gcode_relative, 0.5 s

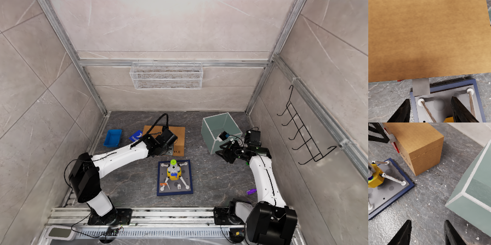R 272 -245 205, 48 61 -64, 78 -62 -1, 41. L 311 44 157, 51 -8 -86, -11 -99 3, 50. Camera -131 -48 905, 65 -1 -76, 0 -100 1

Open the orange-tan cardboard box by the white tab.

T1 G91 G1 X-0.5 Y0.1 Z-0.5 A-0.1 B0.2 C0.0 S39.9
T2 G91 G1 X0.4 Y0.4 Z0.0 A-0.1 B0.0 C0.3 S50.3
